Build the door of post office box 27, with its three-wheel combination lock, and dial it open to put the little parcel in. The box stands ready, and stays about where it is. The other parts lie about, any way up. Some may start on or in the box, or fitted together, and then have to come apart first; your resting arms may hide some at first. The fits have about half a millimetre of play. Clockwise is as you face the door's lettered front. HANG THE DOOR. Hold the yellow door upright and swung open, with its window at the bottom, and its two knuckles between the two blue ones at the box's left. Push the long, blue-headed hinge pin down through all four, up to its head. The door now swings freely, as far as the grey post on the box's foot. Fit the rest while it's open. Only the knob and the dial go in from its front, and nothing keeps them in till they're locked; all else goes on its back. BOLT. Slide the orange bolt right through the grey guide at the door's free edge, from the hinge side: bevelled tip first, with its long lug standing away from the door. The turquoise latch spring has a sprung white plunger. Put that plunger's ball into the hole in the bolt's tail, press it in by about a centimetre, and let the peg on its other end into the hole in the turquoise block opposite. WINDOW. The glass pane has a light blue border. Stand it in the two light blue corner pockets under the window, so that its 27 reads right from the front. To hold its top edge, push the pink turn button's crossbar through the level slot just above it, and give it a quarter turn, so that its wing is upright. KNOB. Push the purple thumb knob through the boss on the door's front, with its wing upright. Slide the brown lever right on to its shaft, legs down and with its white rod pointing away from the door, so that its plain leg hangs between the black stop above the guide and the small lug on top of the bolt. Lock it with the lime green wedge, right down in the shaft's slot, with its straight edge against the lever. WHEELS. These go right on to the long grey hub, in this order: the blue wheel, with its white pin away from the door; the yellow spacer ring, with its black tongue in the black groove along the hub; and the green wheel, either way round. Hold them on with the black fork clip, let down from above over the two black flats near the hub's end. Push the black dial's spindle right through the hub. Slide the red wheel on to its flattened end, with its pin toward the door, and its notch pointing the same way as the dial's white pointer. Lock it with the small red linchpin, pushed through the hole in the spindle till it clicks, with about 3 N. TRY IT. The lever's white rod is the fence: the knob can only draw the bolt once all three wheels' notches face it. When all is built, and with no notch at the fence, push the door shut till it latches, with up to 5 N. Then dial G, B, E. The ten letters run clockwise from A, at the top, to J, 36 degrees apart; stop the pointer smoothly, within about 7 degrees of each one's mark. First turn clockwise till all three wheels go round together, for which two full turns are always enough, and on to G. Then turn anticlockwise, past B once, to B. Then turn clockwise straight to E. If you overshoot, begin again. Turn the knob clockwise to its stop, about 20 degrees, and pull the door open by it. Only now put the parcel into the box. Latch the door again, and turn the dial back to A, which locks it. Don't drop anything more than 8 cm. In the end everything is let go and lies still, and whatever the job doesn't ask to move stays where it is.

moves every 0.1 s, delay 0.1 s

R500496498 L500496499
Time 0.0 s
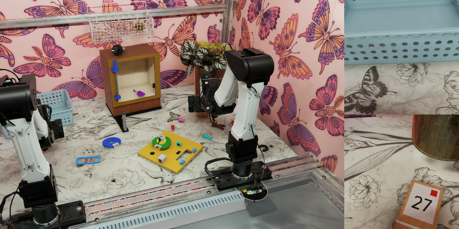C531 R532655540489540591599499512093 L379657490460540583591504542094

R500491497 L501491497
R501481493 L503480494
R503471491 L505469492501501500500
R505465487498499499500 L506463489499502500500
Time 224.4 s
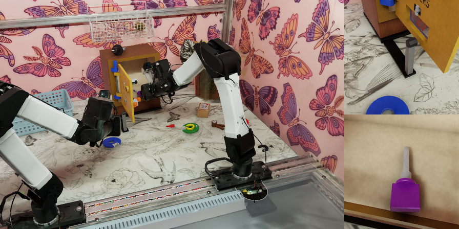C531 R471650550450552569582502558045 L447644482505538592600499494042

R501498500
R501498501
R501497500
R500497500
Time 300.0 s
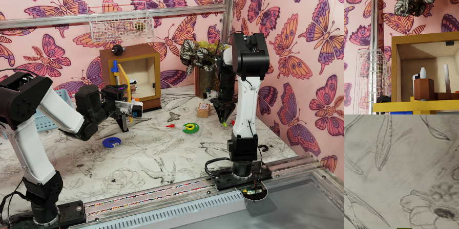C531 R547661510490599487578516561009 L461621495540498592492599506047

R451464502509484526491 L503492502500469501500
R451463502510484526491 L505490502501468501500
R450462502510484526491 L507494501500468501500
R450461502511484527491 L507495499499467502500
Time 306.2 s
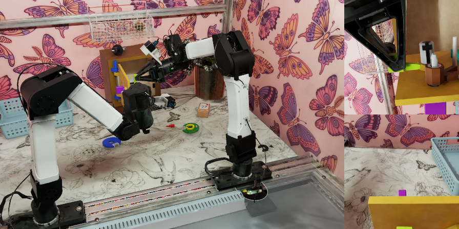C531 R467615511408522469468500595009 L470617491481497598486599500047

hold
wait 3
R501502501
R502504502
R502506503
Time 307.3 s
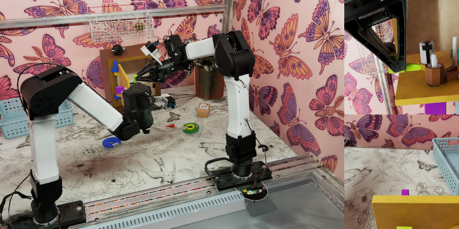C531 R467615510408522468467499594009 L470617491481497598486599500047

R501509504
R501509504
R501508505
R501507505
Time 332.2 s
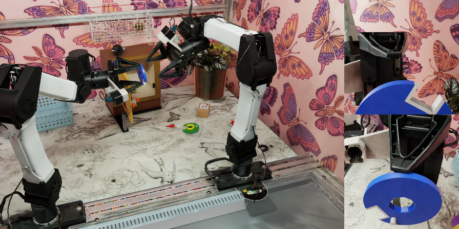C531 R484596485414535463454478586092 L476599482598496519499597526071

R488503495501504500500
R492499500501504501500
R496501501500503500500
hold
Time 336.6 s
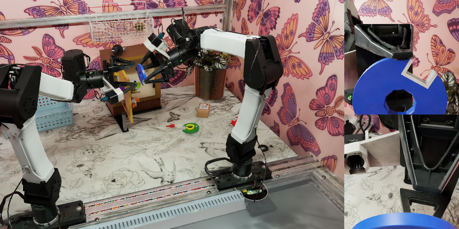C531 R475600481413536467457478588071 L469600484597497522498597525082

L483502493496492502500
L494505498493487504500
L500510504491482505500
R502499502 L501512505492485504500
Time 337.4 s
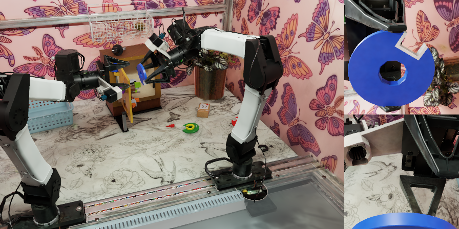C531 R476600482412535467457475587071 L465600485592503540490598515082

R510493517512500506490 L500504495
R510494519513500506490 L501503495
R510495519514500506490 L501500495
R509495520514499506490 L503502501498494502500
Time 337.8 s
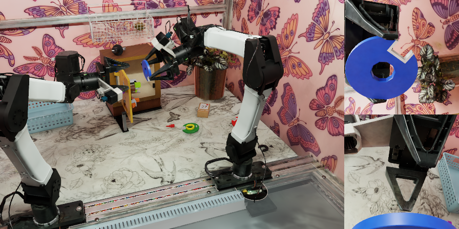C531 R480598487410533471460464584071 L465601485591505541489598514082

R508497520515499506490 L504505507494487504500
R508498521515499507490 L505507512492481505500
R507501522515499507490 L502509517490476505500
R506503526517499508490 L500509521489473506500
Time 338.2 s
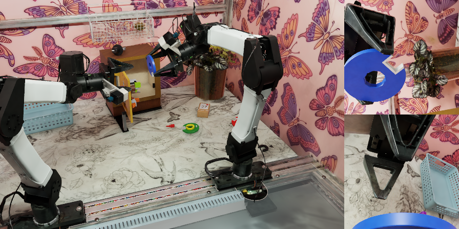C531 R483596492408531477463448577071 L468603485587510549484598509082

R505505528519499508490 L498507524489472506500
R504508531522499509490 L497503525489471505500
R504511532523499510490 L495499525490470504500
R502515532524499511490 L495501525490470504500
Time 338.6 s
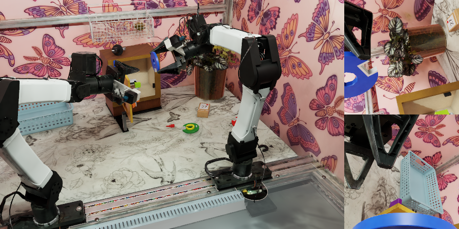C531 R486596501405526483469429563071 L471607489570524567475596492082

R500517533525499511490 L495504525490470504500
R497517533525499511490 L495507526489470505500
R496517534526500512490 L495507525489470505500
R494518533526500511490 L494505524490470504500
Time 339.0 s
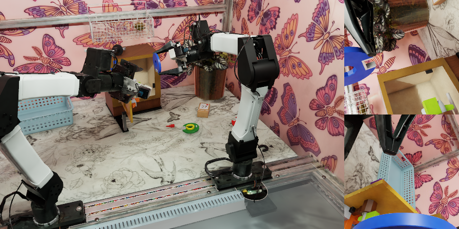C531 R486601508403521487476415548071 L472609493552534578471593478082

R493519531525500511490 L494504522490469504500
R491517530525501511490 L494506521490470504500
R491518528524501511490 L495506520490470504500
R490518527523501510490 L494506517492472504500
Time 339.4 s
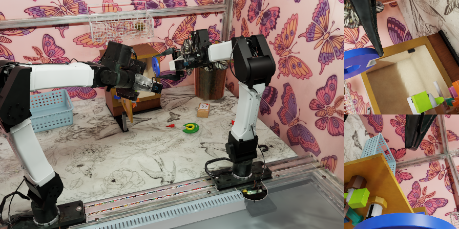C531 R485607515401513490485405527071 L473611497529546584472588462082

R488518526522501510490 L494506514493474503500
R487520524522502510490 L493505510495479502500
R485522523521502510490 L493503509496484501500
R484523523521503510490 L494501507498489500500
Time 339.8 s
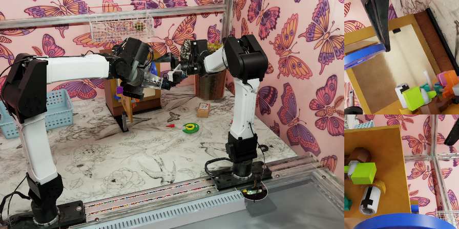C531 R482614521401506492493401508071 L473613500509553584476583450082

R482523522522503511490 L497498506500493499500
R482523519521503511490 L500498505501495498500
R484520517519504510490 L502497506501497498500
R489512513514505508490 L503496506502497497500
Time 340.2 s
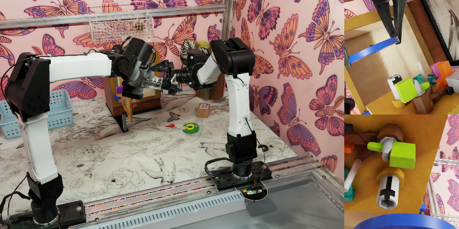C531 R477623526401499490502401489071 L471614500503555584478582447082

R492506511512505507490 L503496506502498497500
R493505512509505506490 L502497504
R494506512505505504490 L502497503
R494505511502505503490 L502496502
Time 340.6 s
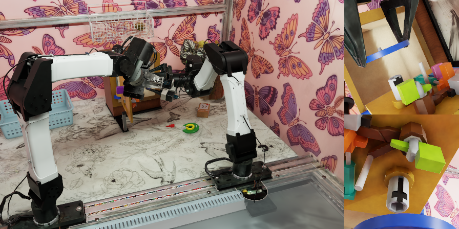C531 R475625527401495489508403477071 L471614501502555584480582447082

R495501511501505502490 L502497502
R496501511500506502490 L502498501
R493502510499506501490 L501498501
R491502509499506501490
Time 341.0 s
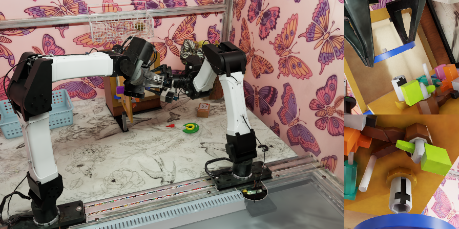C531 R475625527401494489509404474071 L472613502502553584481583448082

R488503507499505501490
R488503506499504501490
R488504507499504501490
R491504507499505500490
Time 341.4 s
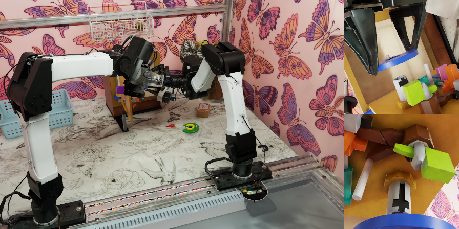C531 R472625527401493489510404474071 L472613502502553585482583448082

R491504507499505500490
R491503507499505500490
R492503507498504500490
R495503508498504500490
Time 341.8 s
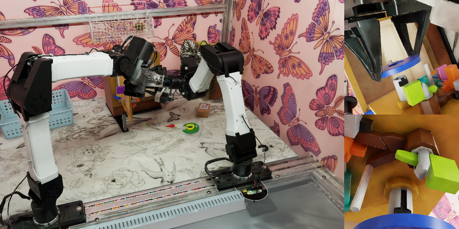C531 R469625526401493490510404474071 L472613502502553585482583448082

R497503509498504500490
R498504509498504500490
R497504509498504500490
R497504509498504500490
R498504508498504500490
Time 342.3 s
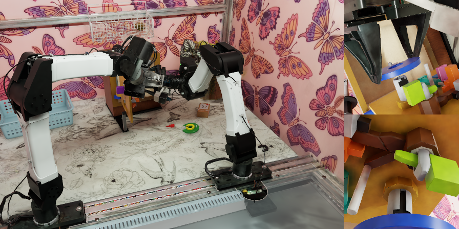C531 R469625527401493491510404474071 L472613502502553585482583448082

R499503505498503500490
R499502502
hold
hold
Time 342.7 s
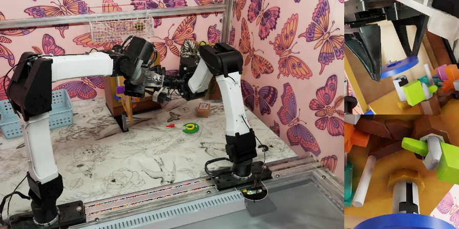C531 R469626528400492494509404475071 L472613502502553585482583448082

R500502499
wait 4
R499500498
R498500498
R496499497
R494499496
R494498497
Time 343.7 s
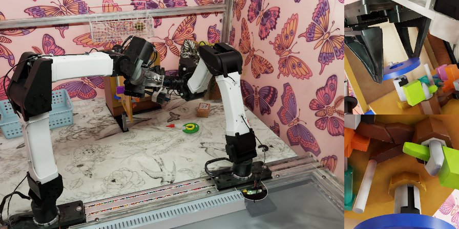C531 R468626528401492493509403476071 L472613502502553585481583448082

R495498498
R498498500
R499498501
R500498502
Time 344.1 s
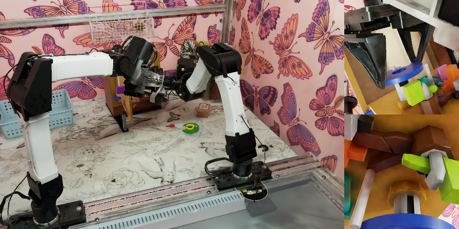C531 R466626527401492493509403476071 L472613502502553585481583448082

R500498501
R500498501
R500497501
R499497500
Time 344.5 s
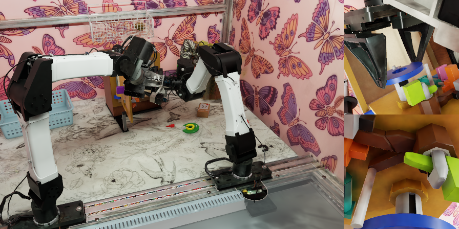C531 R466627527400493494508403476071 L472613502502553585481583448082

R499497500
R498496499
R497496498
R496496498
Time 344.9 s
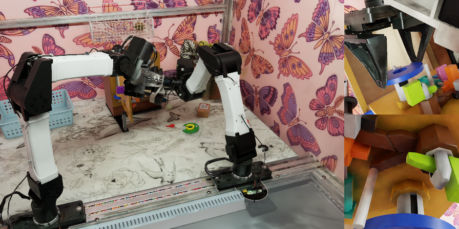C531 R466627527400493494508403476071 L472613502502553585481583448082

R496496498
R497496499501499501490
R497496499
R498496500
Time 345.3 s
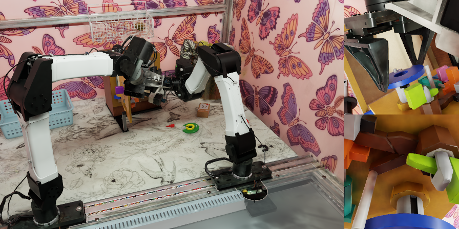C531 R465627527400493494508403476071 L472613502502553585481583448082

R498498499
hold
hold
hold
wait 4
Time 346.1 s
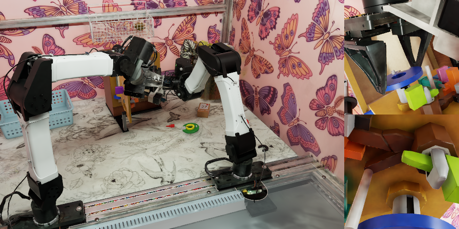C531 R464626526401492493509404475071 L472613502502553585481583448082

hold
R501501501
R502501502
R502501501
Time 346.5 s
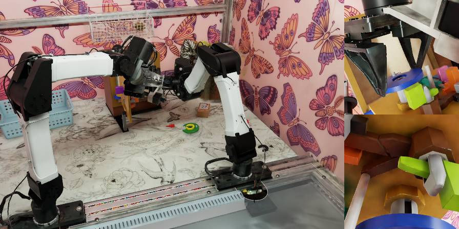C531 R464626526401492493509403476071 L472613502502553585481583448082

R501501501
hold
R499501500
R497501499
R494501498500500501490
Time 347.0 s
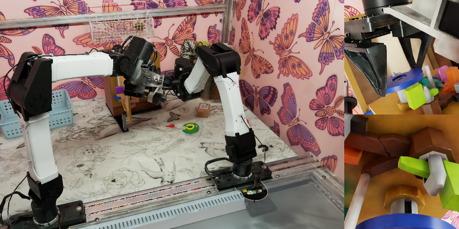C531 R464626526401492493509404475071 L472613502502553585481583448082

R492500498
R491500498
R491500497
R491500498
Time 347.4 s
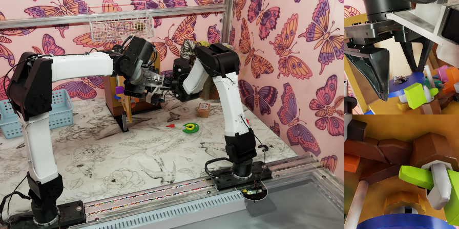C531 R462626525401491492511404475071 L472613502502553585481583448082

R492501498
R491501498
R491501498
R491501498
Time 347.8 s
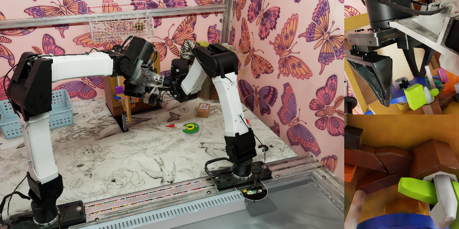C531 R460625525401491492511404475071 L472613502502553585481583448082

R492500498500501500490
R492500498
R494501499
R495500499
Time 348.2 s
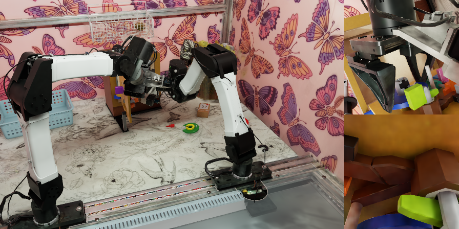C531 R458625524401491493511404475071 L472613502502553585481583448082

R497501500
R498501500
R498501500
R498501500
R498501500
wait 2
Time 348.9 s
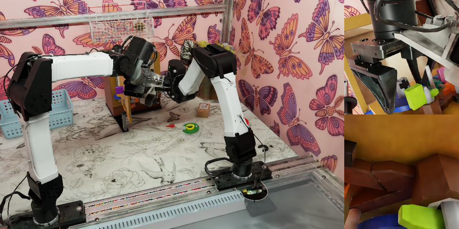C531 R457625524401491493511404475071 L472613502502553585481583448082

hold
hold
R500500500499500500514
R500500500499500500511
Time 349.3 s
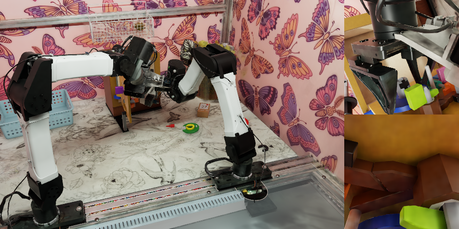C531 R457626524401491493511404474071 L472613502502553585481583448082

R500501500499500500510
hold
hold
hold
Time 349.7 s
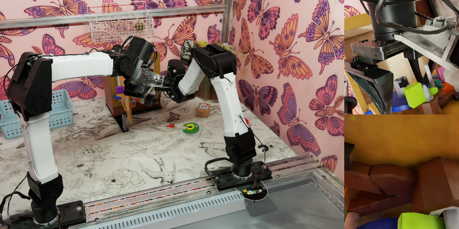C531 R457625524401491493511404474081 L472613502502553585481583448082

hold
hold
R503501501
R505501501
R511501501
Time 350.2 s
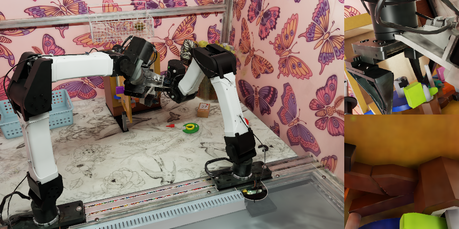C531 R457626524401491493511404475081 L472613502502553585481583448082

R516502500
R525503500500500499505
R531504500500501498505
R532502498498503497465
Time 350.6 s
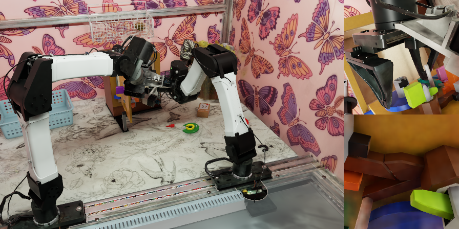C531 R461628525400492495509403477084 L472613502502553585481583448082

R530496497498506496463
R525494495496509494479
R522500496493513490500
R520507499490516488500
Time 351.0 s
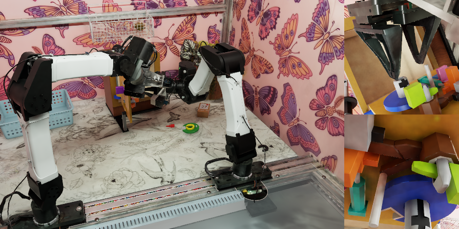C531 R469629525400496502503402482049 L472613502502553585481583448082

R520512501488518486500
R519516502487519485500
R518519501486520484500
R518520500485520484500
